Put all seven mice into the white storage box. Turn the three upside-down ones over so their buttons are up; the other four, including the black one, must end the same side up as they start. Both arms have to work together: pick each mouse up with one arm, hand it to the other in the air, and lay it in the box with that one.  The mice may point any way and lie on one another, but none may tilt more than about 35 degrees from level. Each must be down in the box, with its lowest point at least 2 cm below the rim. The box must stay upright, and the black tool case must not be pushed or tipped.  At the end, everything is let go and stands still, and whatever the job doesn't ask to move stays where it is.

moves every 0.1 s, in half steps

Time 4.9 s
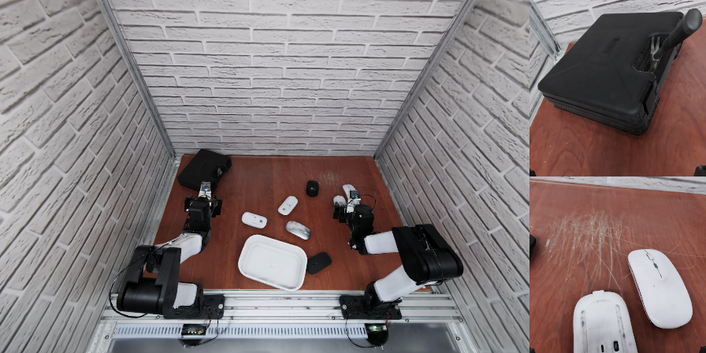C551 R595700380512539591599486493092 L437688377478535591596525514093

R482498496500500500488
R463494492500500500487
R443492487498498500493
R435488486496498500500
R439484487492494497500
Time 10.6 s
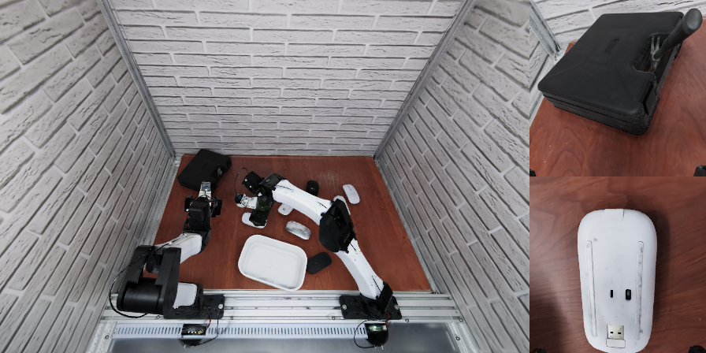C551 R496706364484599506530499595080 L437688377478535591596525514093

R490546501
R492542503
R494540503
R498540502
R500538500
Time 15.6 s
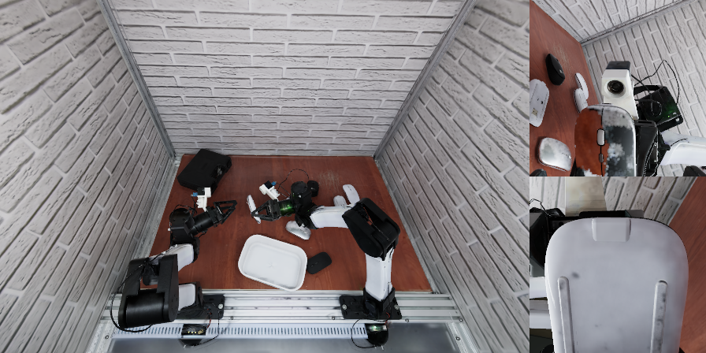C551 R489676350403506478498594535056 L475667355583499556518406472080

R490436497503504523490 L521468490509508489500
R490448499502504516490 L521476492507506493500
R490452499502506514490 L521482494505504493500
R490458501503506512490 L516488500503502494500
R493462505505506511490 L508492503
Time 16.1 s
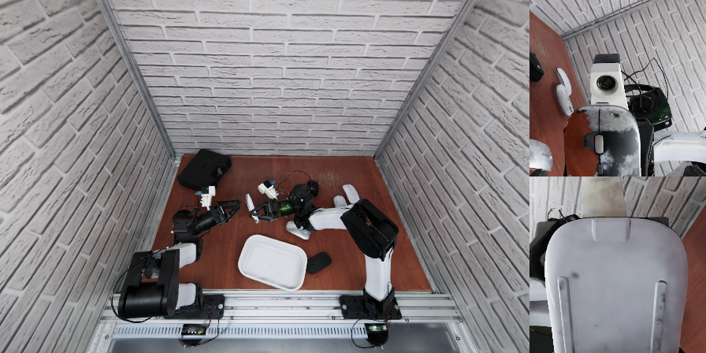C551 R488671348403500477492594532056 L479664353585494552512406469080

R497466508507506511490 L502494502
R499470510507506509490 L500494504
R499470510507506509490 L500496502
R499472510507506509490 L500496502
R499474508507506507490
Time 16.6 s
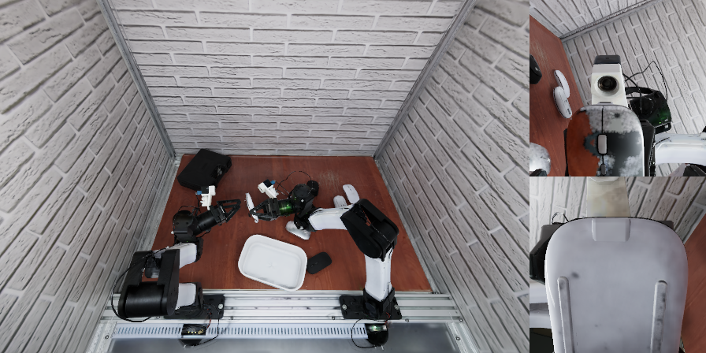C551 R488670348402498478491594532056 L479663353585493552512406468080

R499478506507504507490
R500482504506504505490
R500484502
R500488500
R500490500
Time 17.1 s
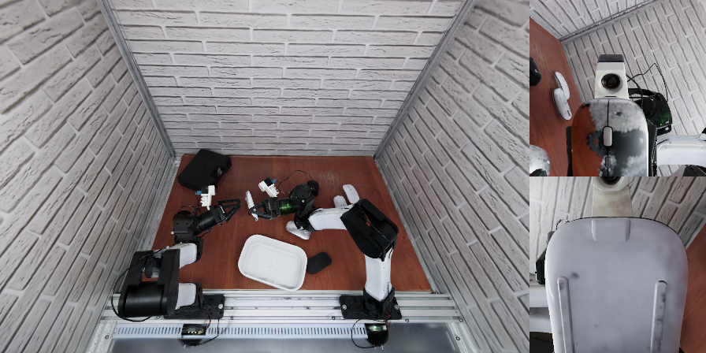C551 R487669349402497480490593534056 L479663354585492553512406468080

R500490498
R500490498
R500490498
R500490498
R500494498
hold
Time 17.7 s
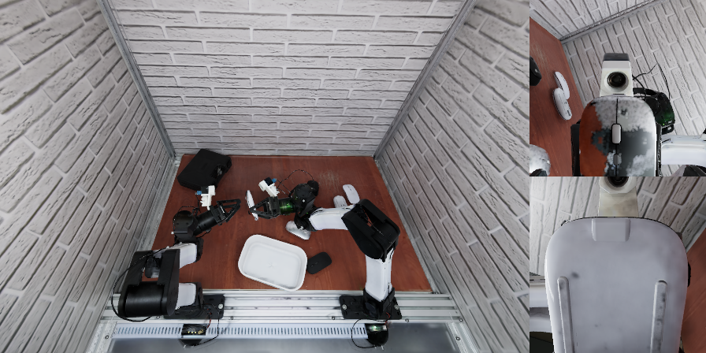C551 R488667349402496480489593535055 L479663353585492553512406468080

hold
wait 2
L515498506
L529498511
L532496516
L520494520
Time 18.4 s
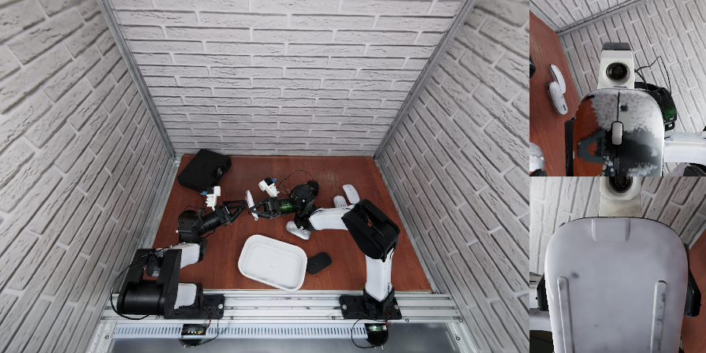C551 R487667349402496480489593535055 L483664353586493551510405470080

L513490526504496502500
L511490525506496503500
L513492524506496503500
L514492520506496503500
L510490517506496503500
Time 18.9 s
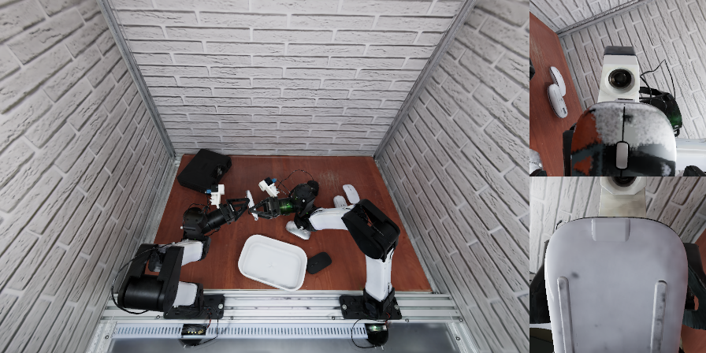C551 R487667349402496480489593535055 L487664355586493551510405470080

L508488519506496503500
L508488519506496503500
L506490517506498503500
L502492514
L501492512
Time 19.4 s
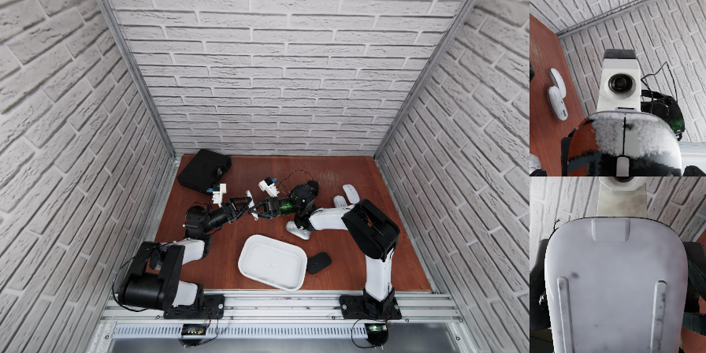C551 R487667349402496480489593535055 L488664356585493551511405470080

L499490512
L499488510506498501500
L501488510506498501500
L499492508
L499494506
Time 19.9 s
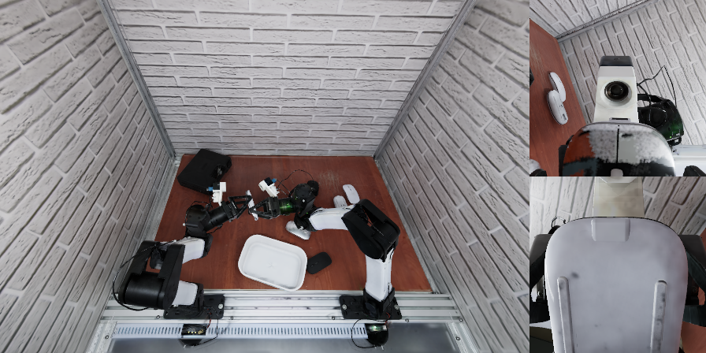C551 R487667349402496480489593535055 L488662357585492552511406468080

hold
hold
hold
hold
hold
L500500500500500500460
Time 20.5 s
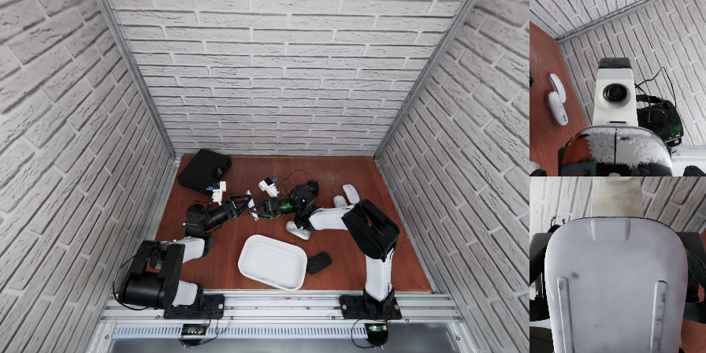C551 R487667349402496480489593535055 L488662358585492552511406467070

L500500500500500500460
L500500500500500500480
L500500500500500500485
L500500500500500500485
L500500500500500500485
R500500500500498500525
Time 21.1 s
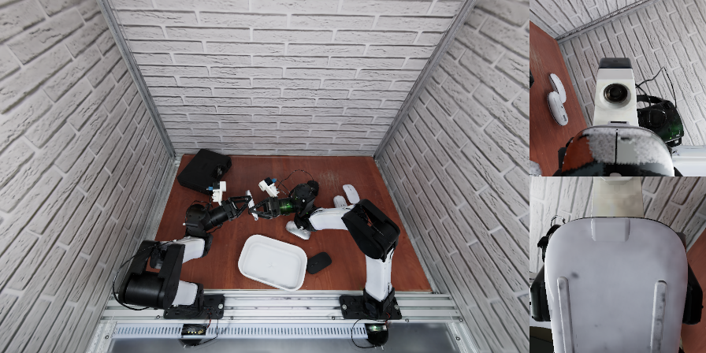C551 R487667349402496480489593535058 L488662358585492552511406467056

R500500500500498500525
R500500500500498500518
hold
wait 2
R517504506
R535506510498502498500
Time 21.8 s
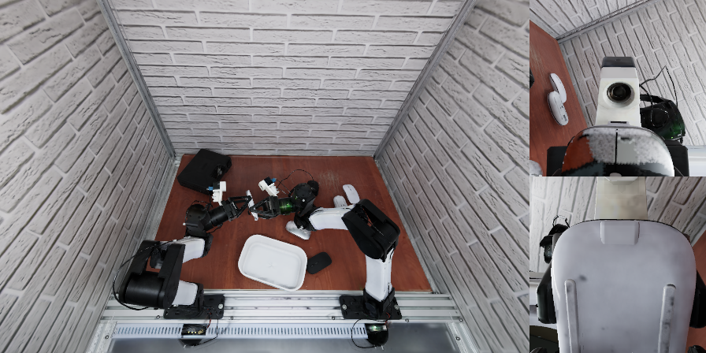C551 R488667349402496479489593536079 L488662358585492552511406468056

R552512516493506487500
R566520524486512478500
R564524525482516468500
R554536522478518461500
R548554522471520454500 L508508485500500504490
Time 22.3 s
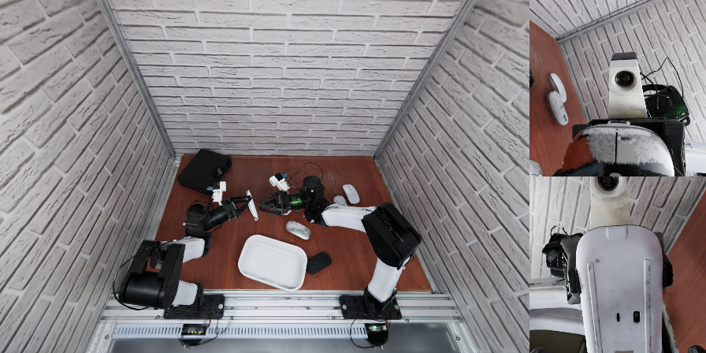C551 R497666353401507486502595531079 L488662358585493552512406468056

R544566523468524450500 L516516470497502508490
R545566531468526448500 L527522455494504519490
R545562531470526448500 L533530443490504531490
R547558532472526448500 L536540446487504543490
R547560528472526448500 L536556450480504552490
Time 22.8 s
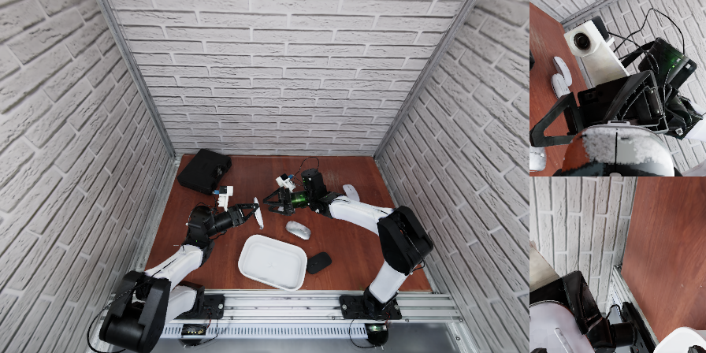C551 R504673359406533497532594513079 L495661348587503548522409465056

R549560526472526448500 L535566460475502556490
R549560526472526448500 L533570459473502559490
R549562526472526448500 L531574455475502560490
R549568526470526448500 L528570453477502562490
R550580524466526448500 L523564454479502560490
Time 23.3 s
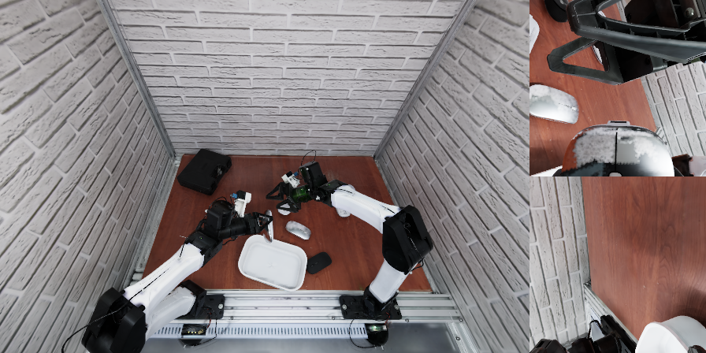C551 R509677364417556505556583497079 L505669339583537541550418473056

R552590524464526446500 L521558456483502558490
R554590522464528446500 L521560460483500558490
R554586520464528446500 L521562460483500560490
R552582518464530446500 L518558462483500558490
R552580518462530445500 L516552464485500557490
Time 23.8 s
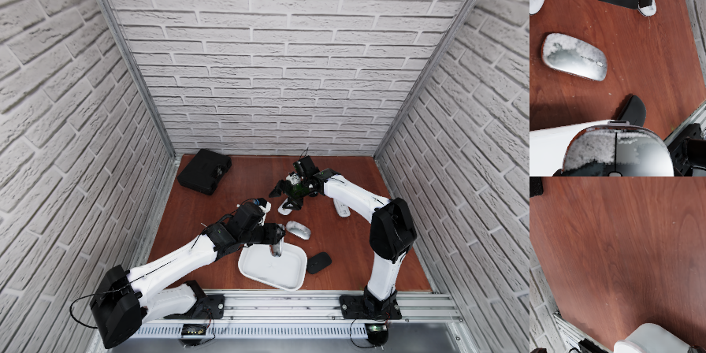C551 R514685371436577507574563478079 L514676330568566532573437475056

R553582514462530445500 L516552464487500557490
R553582510462530445500 L514554463487498557490
R554584504462530445500 L514554465485498557490
R554582502462530443500 L510554465485496557490
R552582502460530443500 L508554467485496557490
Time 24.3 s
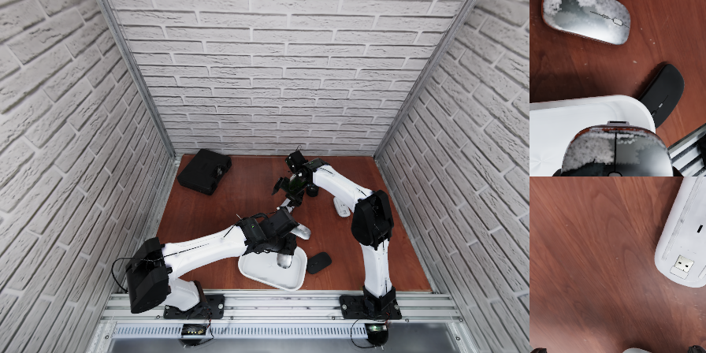C551 R519693378459591503582538458079 L523684323544587523588462472056

R551580496462528445500 L504552464486496555490
R546568483467522456500 L491540475489494543490
R545564475469518458500 L482538478490494537490
R541558477470516462500 L480534480492494533490
R534558484474514467500 L488532481493494529490
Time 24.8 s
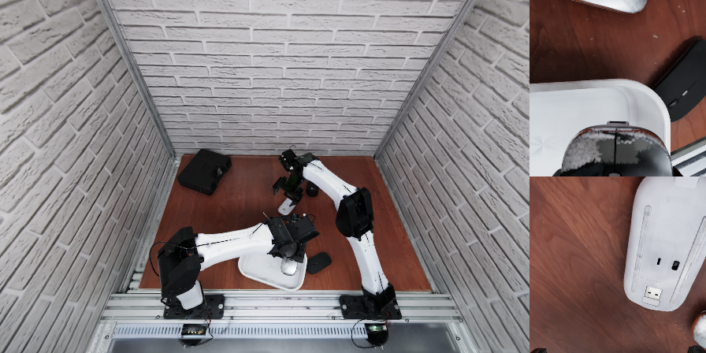C551 R522700382476597497582519446079 L527690319525595518594481472056

R535560478475514469500 L490532481493496527490
R533554472475510471500 L483524486494494521490
R529548475479508475500 L483522490496494518490
R525546479482506480500 L481522490496494514490
R525550477482506480500 L485524488496494514490
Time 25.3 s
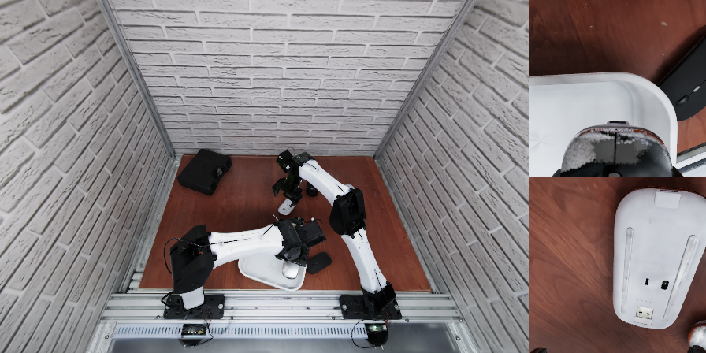C551 R524703382483598494581511442079 L528693317518597517595487471056

R523552476482506482500 L485526488497494512490
R523550478484506482500 L485526490497494512490
R521544478486504484500 L485520492497494510490
R521536478486504484500 L485518494497494510490
R519536478485504486500 L485516494499494510490
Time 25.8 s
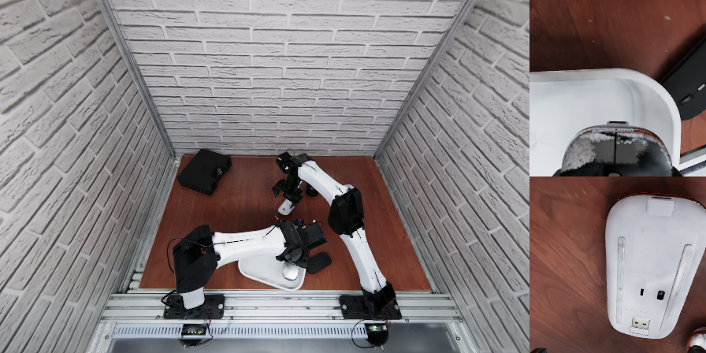C551 R524705383484598493580508441079 L529695317517597516595488472056

R519536478485504486500 L485516494499494510490
R519536478485504486500 L485514494499494508490
R516532480487502488500 L484514496497494508490
R512520485491502491500 L484512496497496508490
R507506491 L484512496497498508490
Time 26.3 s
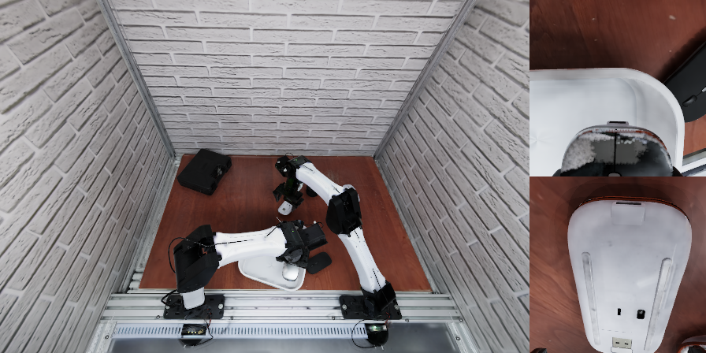C551 R526710380490599487580500439079 L528696316515597516596490473056

R505498494 L486508496497498506490
R500498498 L490506497
L492504497
L494502499
hold
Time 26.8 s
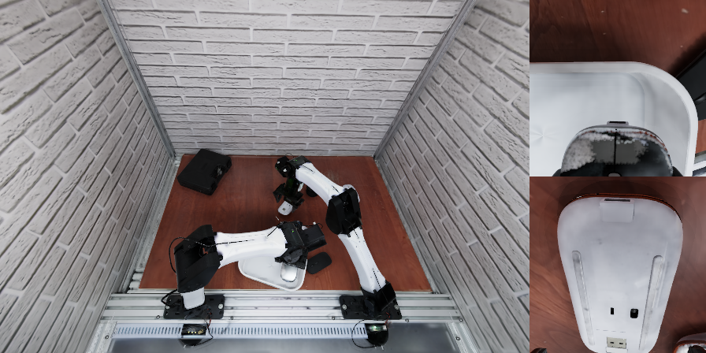C551 R526710380491599486579499439079 L527697316513598515596492474056

hold
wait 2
R502510500 L504518504
R504524500502498500500 L505538509
R504530500 L507554507
R502522504 L513560508
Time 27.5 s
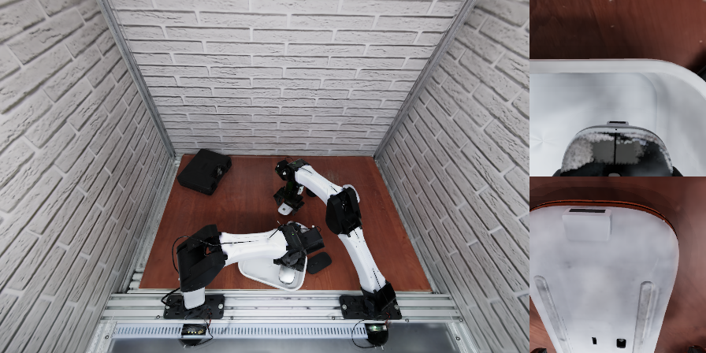C551 R528715378492598484579496439079 L525703315510598514596494474056

R497504512507498505500 L515540510503502494490
R494500513507498505500 L519532510503502492490
R497498512506498505500 L521526512503502492490
R497498508506498505500 L517530510503502492490
R499500506 L513528510503502494490
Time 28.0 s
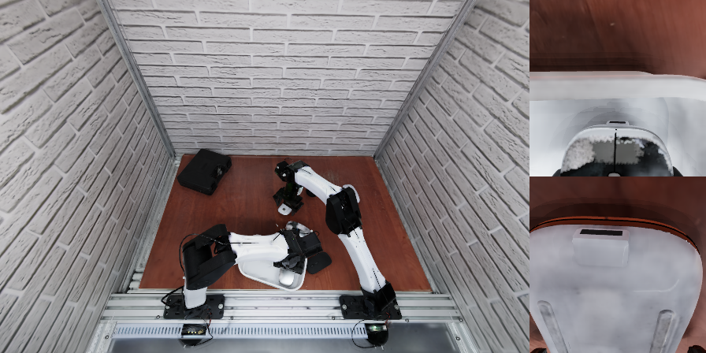C551 R527717379492599485579498439079 L526710315510598515596494474056

R499502506 L511522509503502494490
R499496508 L515516510503502494490
R499496508 L515516510503502494490
R499498506 L511518509
R500498504 L509518507
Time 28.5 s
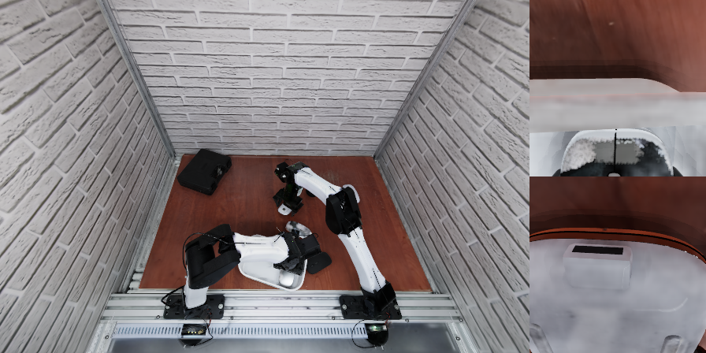C551 R527719379491599486579498439079 L526714315511598515596493474056

R500500504 L509516509
R502498504 L509510509
R500496504 L509508509
R500496504 L509508509
R500496504 L509508507
R500496504 L509508507
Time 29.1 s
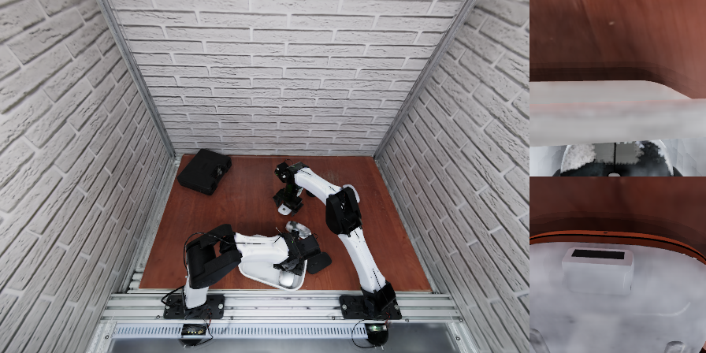C551 R527719379491599486579499439079 L527715316512598515596493474055

R500496504 L507508509
R500496504 L507508507
R500496504 L505508507
R500496504 L504508504
R500496504 L502508502
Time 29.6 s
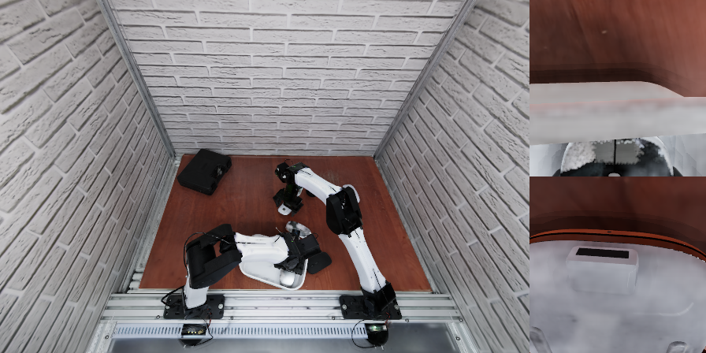C551 R527719379491599486580499440079 L527715316513598516596491473055

R500496504 L502508502
R500496502 L500508502
R498498502 L500508502
L500508500
L500508500
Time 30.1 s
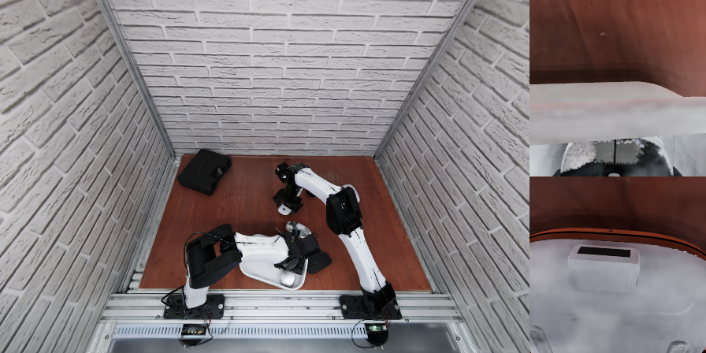C551 R527719379491599486580499440079 L528715316514598516596491473055

L498508500
L498508500
R500498502500500500462 L498508500500500502514
R500498502500500500462 L498508500500500502508
R500498502500500500479 L498508500500500502505
R500498498498500500486
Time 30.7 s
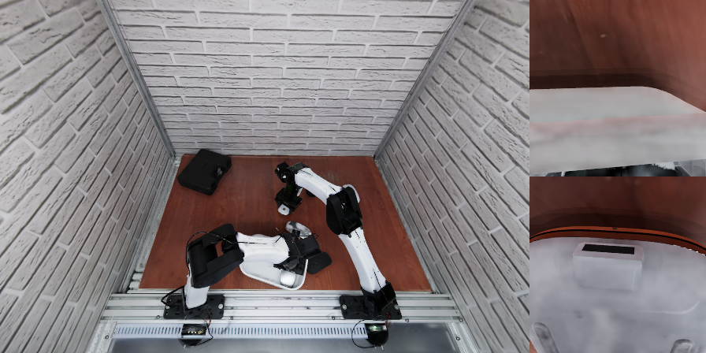C551 R527719379490599487580500440055 L528716317513598516596491473063

R500498498498500500486
R500498498498500498486
hold
R502482496500500500490 L498478498
R507470495500500502490 L498458498
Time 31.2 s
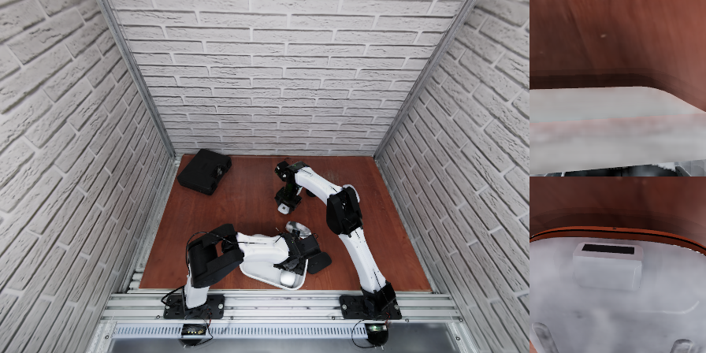C551 R526717380490599488580501440055 L528716317513598516596492473063

R507458491505496513490 L498428500
R506446487513492526490 L504400500499500494500
R505444493515492528490 L506400501501500492500
R495440506524490537490 L504394504499500476500
R486448513529488544490 L504396504496500465500
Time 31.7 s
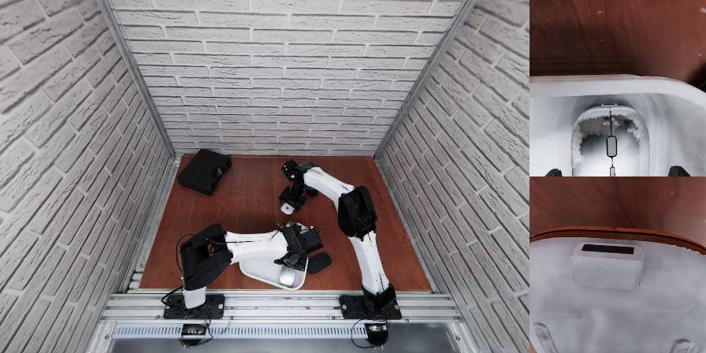C551 R529710376479597491582512444055 L527705318516598516596489474063

R486456500529486546490 L496404518495498455500
R482450500530484550490 L493414523494500447500
R477444505532484552490 L494428532494500443500
R475442507536484554490 L500432536495504441500
R473442505536484556490 L508430539497506437500
